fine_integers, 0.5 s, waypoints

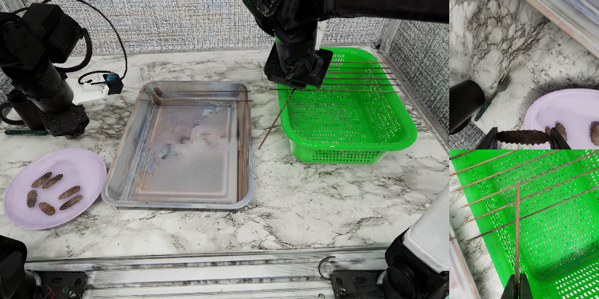R 350 -178 163, 47 -25 -85, -46 -89 0, 2. L 297 280 118, 37 19 -91, -77 -49 -42, 45. Camera -124 -39 500, 66 2 -75, 0 -100 -2
34957,-17843,16345,28136,-6889,8107,160,29665,28042,11816,-24155,13400,-3358,4496

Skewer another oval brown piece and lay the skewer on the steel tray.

34791,-9987,15602,30838,17,8860,0,31793,27167,12702,-20917,14991,-5404,4338
